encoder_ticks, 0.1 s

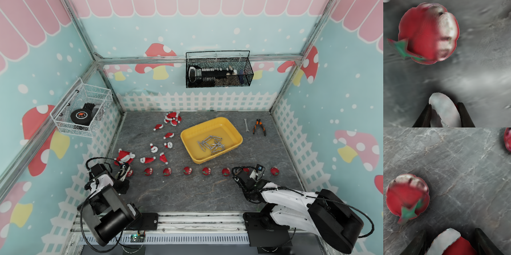R joints 40 65 13 -23 35 65, 187 -280 14, 53 -33 -79, -51 -86 1, 56. L joints 41 70 26 -36 11 52, 165 405 18, 26 -4 -97, -17 -99 0, 28. Camera -121 42 884, 63 0 -78, -1 -100 0
2498,2784,2195,1783,2446,2785,56,2518,2846,2346,1637,2175,2635,28

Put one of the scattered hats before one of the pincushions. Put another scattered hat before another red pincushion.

2496,2786,2202,1783,2424,2783,51,2518,2846,2346,1637,2175,2635,23
